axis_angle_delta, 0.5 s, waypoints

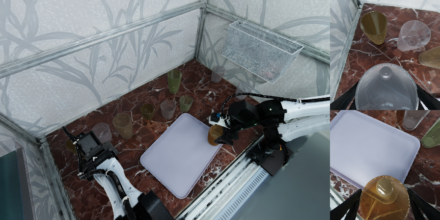R 186 -138 90, 43 37 -82, 65 -76 0, 94. L 403 352 116, 56 11 -82, 18 -98 0, 82. Camera 46 284 759, 47 -37 -80, -61 -79 0

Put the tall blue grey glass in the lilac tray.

right position: 0.5 -0.1 5.0; rotation: -0.44 0.53 -0.73 0.3; gripper: 9.5
left position: -0.3 -0.7 2.5; rotation: 0.00 0.11 -0.99 0.5; gripper: 7.7
